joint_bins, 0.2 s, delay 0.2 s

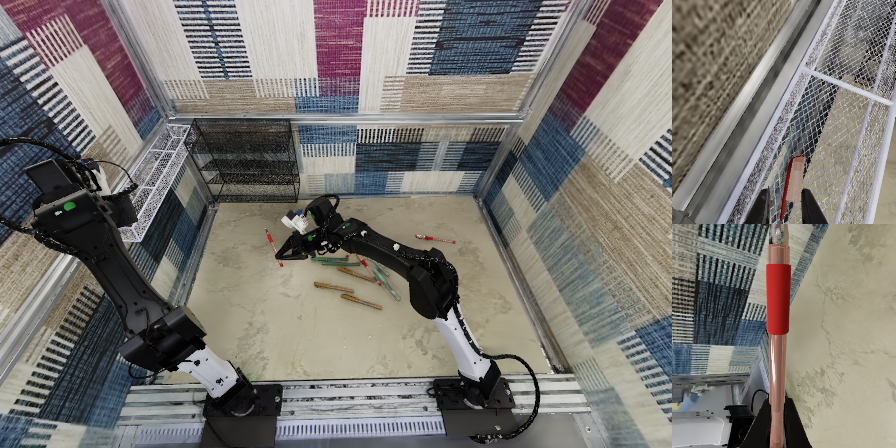R joints 46 134 120 -23 -50 42, 336 214 189, -18 90 -40, 35 -32 -88, 8. L joints 43 97 127 -72 10 14, 332 560 394, 65 36 -67, 42 -90 -8, 20. Camera -119 58 888, 63 -1 -78, -3 -100 -1

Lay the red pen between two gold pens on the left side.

128 128 128 128 128 128 0 127 123 131 132 132 117 60
